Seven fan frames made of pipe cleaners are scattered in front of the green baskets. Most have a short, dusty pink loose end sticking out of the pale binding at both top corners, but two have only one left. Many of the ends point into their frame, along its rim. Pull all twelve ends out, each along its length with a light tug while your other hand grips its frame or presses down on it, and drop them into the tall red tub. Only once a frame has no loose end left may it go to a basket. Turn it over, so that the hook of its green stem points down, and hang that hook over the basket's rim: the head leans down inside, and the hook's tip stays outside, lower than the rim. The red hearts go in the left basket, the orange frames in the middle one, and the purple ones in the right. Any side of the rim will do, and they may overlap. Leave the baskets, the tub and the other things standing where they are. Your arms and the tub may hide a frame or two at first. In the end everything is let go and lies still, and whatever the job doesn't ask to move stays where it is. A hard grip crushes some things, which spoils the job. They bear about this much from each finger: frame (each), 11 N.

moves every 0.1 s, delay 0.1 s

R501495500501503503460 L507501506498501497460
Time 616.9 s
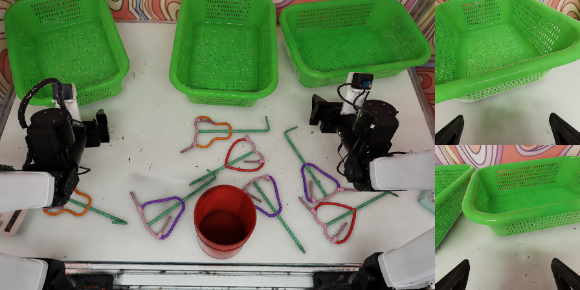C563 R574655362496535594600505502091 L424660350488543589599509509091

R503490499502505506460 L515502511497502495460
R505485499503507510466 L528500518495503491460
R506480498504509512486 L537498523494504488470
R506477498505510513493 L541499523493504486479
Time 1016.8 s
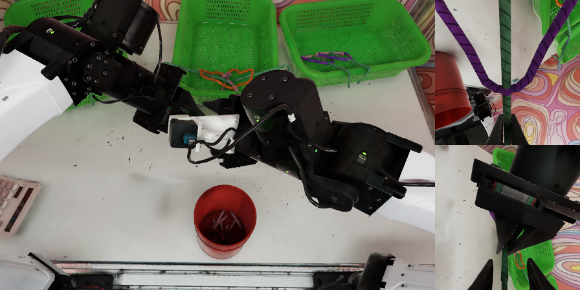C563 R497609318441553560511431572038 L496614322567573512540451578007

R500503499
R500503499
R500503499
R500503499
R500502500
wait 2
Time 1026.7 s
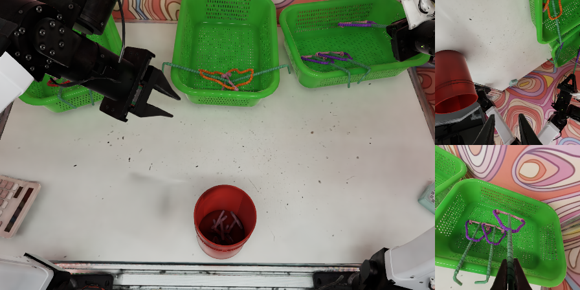C563 R599622384488557581589470534007 L486606322565575513538454580024

R536516506502509501500 L504492497502504497500
R526516505501507501500 L504492497502504497500
R522527502500506502500 L503492497502503498500
R516535500500505502500 L503492497502503498500
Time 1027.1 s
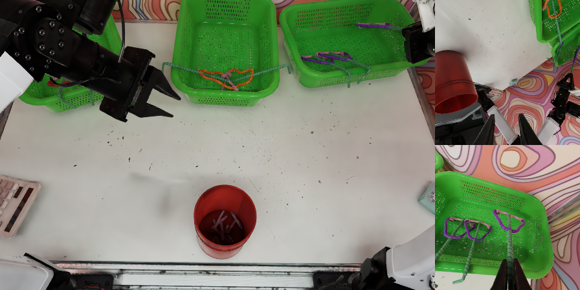C563 R609624385496556583592469526007 L486606322565575513538453580024

R511534500500503502500 L503492497502503498500
R506533501 L503493497501503498500
R502526503 L503493497501503498500
R501517502 L503493497501502498500
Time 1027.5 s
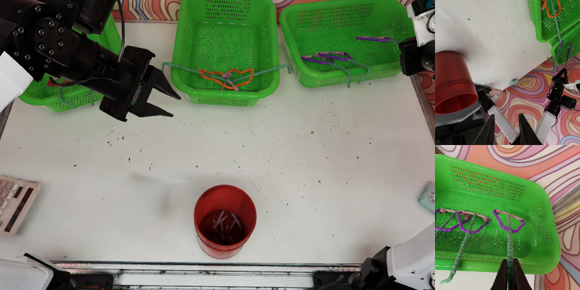C563 R612634384497558582593470524007 L486605322565575513539452579024

R501517502 L502496497
R501517501 L501499497
R500519501 L501499498
R500519500
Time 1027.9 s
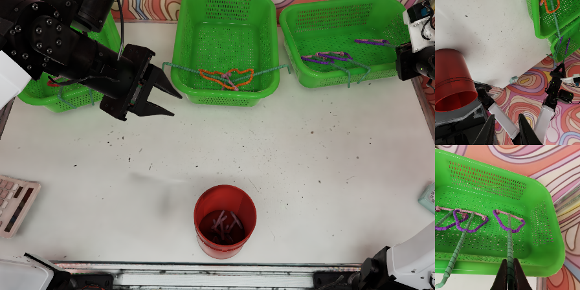C563 R612638385498556583592470523007 L487604321566574512539451578024

R500517500
R499515500
R499514500
R499515499
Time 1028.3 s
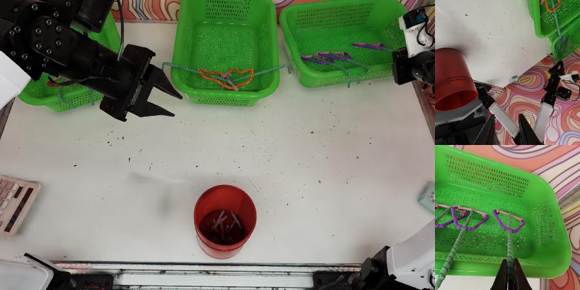C563 R612642385498556583592469523007 L487604321567574512539451578024

R499516499
R499514498
R499511499
R499508499
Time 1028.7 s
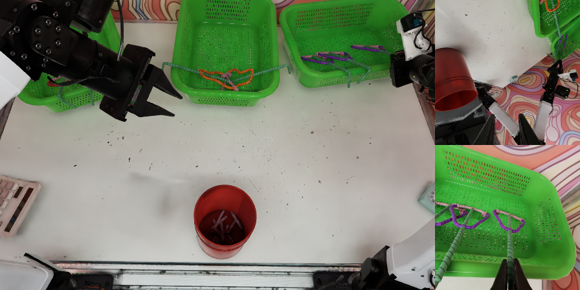C563 R612644385498556583592469523007 L487604321567573512539451578024

R499507499
R499508498
R499508498
R499508498
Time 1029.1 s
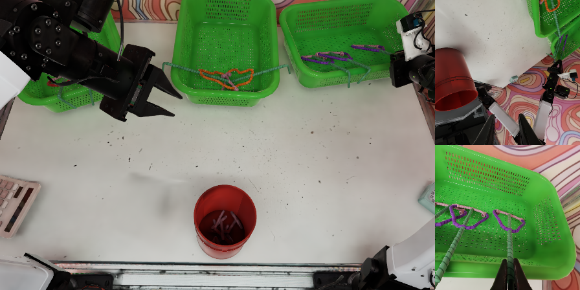C563 R612644385498555583592469523007 L487604321567573512539451578024

R499505499
R499502500
hold
hold
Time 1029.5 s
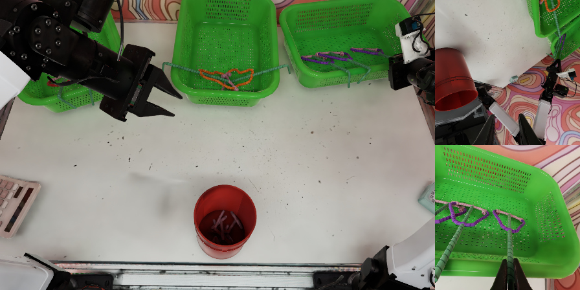C563 R612646385498556583593470522007 L487604321567573512539451578024

hold
hold
hold
hold
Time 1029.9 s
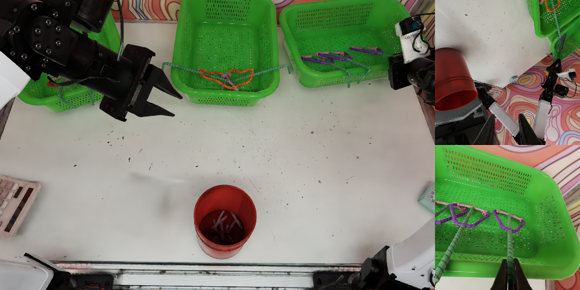C563 R612646385497556583593471523007 L487604321567573512539451578024

hold
hold
R500500499500500500517
R500500499500500500517
R500501499500500500511
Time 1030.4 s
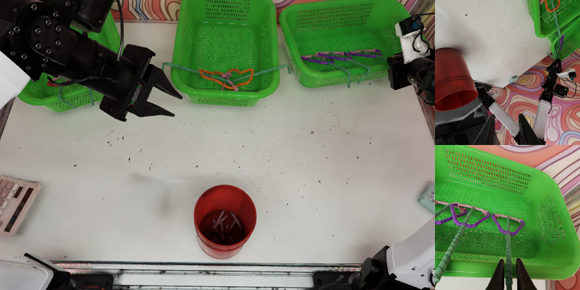C563 R612646385497556583593471523018 L487604321567573512539451578024

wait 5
R500494500
R500489500
R500480496
R500471492
R500464490 L496501503503501501500
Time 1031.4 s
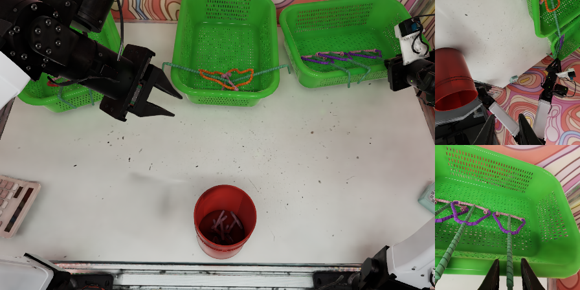C563 R612647384497557582593472523024 L487604321567573512539451578024

R501457490 L492502505506502502500
R497452487502500499500 L482505508512504506500
R493452482500500500500 L474508510517506509500
R485456476497501501500 L465512510520507513500
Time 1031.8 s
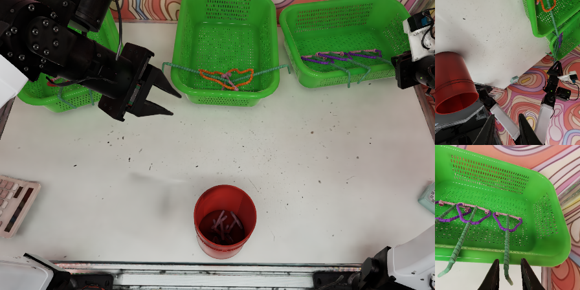C563 R612640380497557582593472523024 L485603321566574515542447574024

R479460473496502503500 L461515510521508515500
R474469470493504505500 L460517508520510518500
R468478469491504506500 L459518508520510519500
R467483467489505506500 L459518508519511520500
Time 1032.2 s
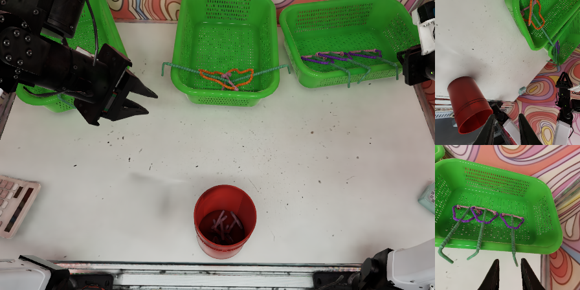C563 R606629373496559580594476522024 L475606323558577525553440560024

R470486466489507506500 L459517507518511521500
R474487464490508505500 L460514508518511521500
R477486464491509505500 L461512508518511522500
R479487463491509505500 L461511508518511522500
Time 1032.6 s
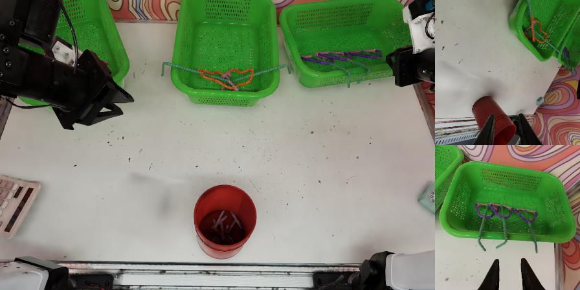C563 R596624366495565576596484521024 L464611324547581534568442544024

R481489463491509505500 L460509509517511523500
R482490463491509505500 L461507510517511523500
R484490464492509504500 L461505512517511523500
R485490464493509504500 L462503512516510523500
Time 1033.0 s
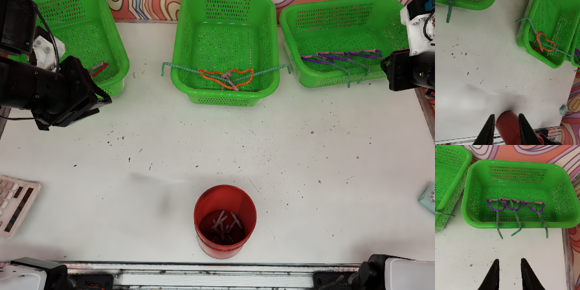C563 R588620357495569572598490516024 L454613325536582544582449527024

R487489465494509503500 L463501513517510524500
R489489466494509503500 L464498514516509524500
R490490466494508503500 L464497514516508525500
R492491466494508502500 L464496513514507524500
